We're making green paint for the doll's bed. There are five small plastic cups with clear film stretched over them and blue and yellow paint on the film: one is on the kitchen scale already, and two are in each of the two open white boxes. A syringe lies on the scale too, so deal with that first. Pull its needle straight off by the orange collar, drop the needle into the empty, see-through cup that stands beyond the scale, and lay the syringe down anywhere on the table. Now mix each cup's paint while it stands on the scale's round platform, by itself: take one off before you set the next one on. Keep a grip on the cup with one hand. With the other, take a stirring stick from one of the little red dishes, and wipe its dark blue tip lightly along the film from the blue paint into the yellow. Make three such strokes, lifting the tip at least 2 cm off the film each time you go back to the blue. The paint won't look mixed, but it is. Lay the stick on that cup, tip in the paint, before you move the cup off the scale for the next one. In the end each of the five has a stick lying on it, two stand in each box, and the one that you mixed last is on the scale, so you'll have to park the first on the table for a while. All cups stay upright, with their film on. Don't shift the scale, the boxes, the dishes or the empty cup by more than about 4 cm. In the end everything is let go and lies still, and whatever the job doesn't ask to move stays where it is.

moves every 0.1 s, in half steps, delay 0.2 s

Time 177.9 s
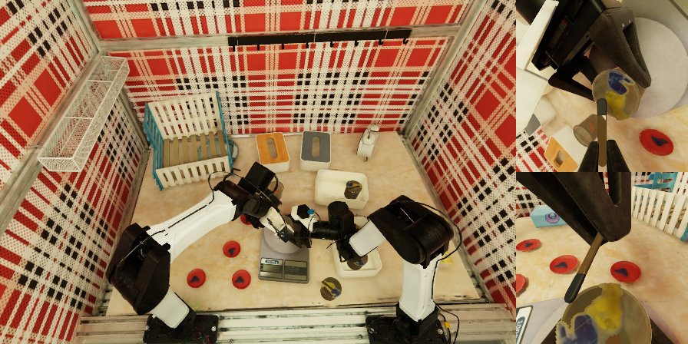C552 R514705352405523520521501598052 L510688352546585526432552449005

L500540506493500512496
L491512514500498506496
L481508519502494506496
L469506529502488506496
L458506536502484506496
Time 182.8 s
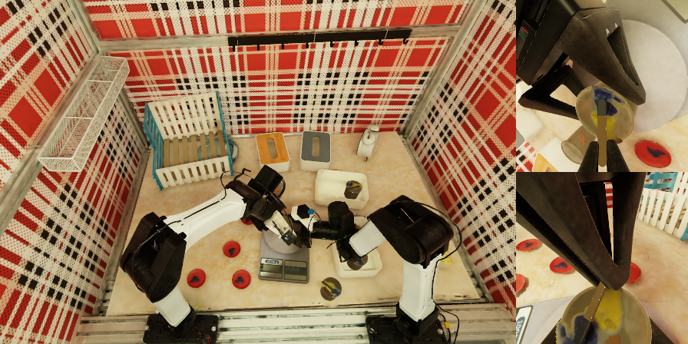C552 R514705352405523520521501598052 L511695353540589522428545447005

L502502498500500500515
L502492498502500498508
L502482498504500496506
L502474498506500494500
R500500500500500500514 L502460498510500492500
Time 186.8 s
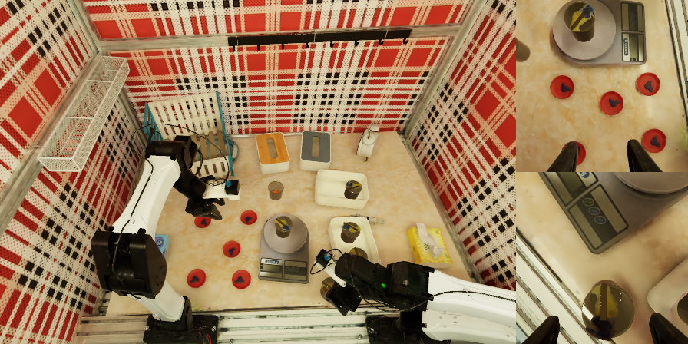C552 R547702305464589528561500579074 L470671346550587494490499401039

R494518506502498504500
R492530508
R490536510502498506500
R490538510502498506500
R490538510502498506500
R496536502500498502500
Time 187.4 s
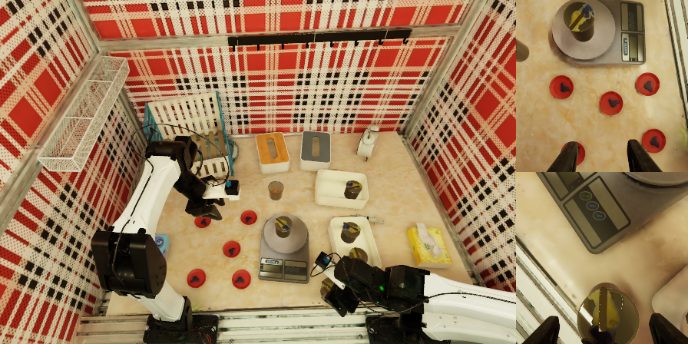C552 R548707306463588529561500579074 L470671346550587494490499401039

R502532498496498498500
R500518498
R498508498
hold
hold
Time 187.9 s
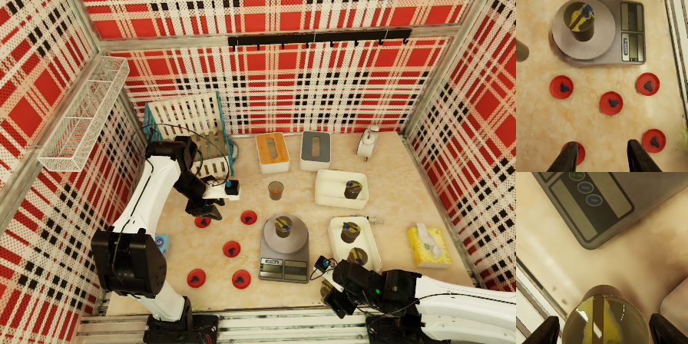C552 R549714306464589528562500579074 L470671346550587494490499401039

hold
R500502498498496500484
R500502498498498498484
R500500498500498498481
R500500498500498498489
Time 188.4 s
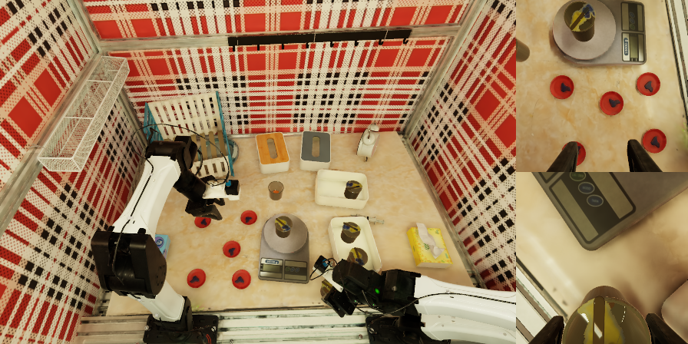C552 R548714306464589528562500579062 L470671346550587494490499401039

R506488496498498496494
R514480493496498492495
R527446487493498486495
R533412486493498484505
R516386501496486492500
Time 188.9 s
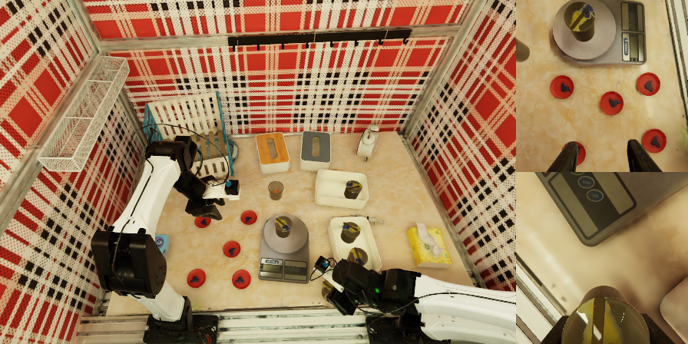C552 R550713305466590526561500579053 L470671346550587494490499401039

R505384512496474498500
R500406548500462502500
R490420576504450506500
R493448610506448506500
R494464630510446506500
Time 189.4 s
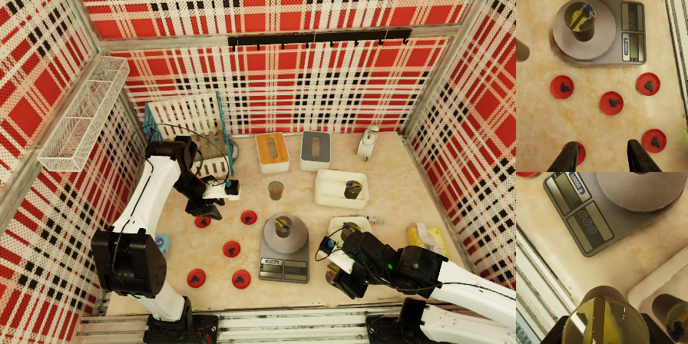C552 R550691313462589525555500583053 L470671346550587494490499401039

R499476636508450506500
R501480640508454506500
R503478638508456508500
R509484637504460506500
R514488629498462504500
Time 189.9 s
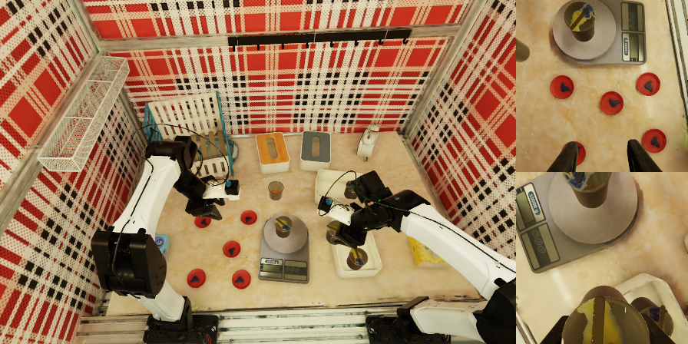C552 R553689342460590516540501592053 L470671346550587494490499401039

R514492621494464504500
R514494615490466504500
R517498609486468503500
R515510601486472503500
R514522591486476503500
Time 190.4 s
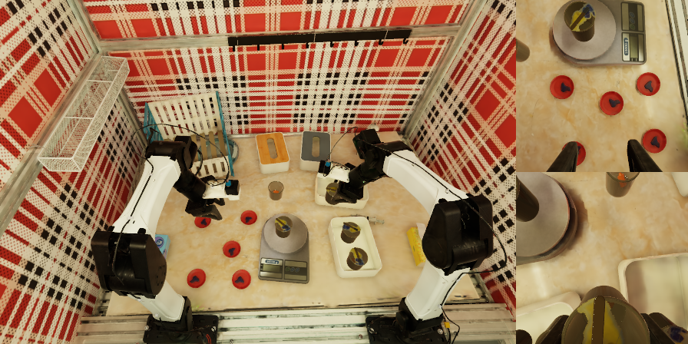C552 R557688376457590511523499597053 L470671346550587494490499401039

R507542568492484504500
R499554556500490506500
R492576532502496506500
R488586531510500506500
R491586512502500506500
